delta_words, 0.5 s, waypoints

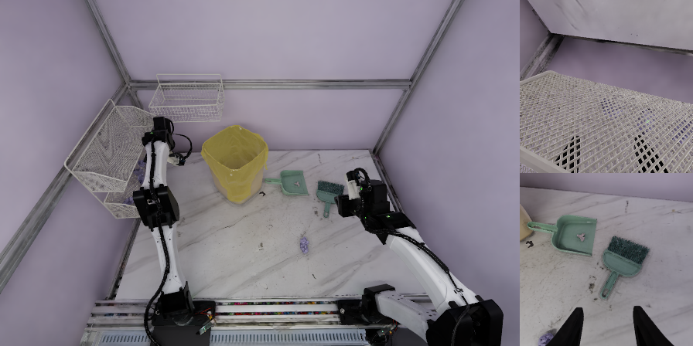R 303 712 458, -14 66 74, 98 0 18, 45. L -453 726 667, -63 72 29, -12 28 -95, 46. Camera 904, 0 78 63, 100 0 0

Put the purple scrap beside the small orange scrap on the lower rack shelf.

R down 3 near 2 tipnear 1 open 1 L right 0 tipaway 0 open 2
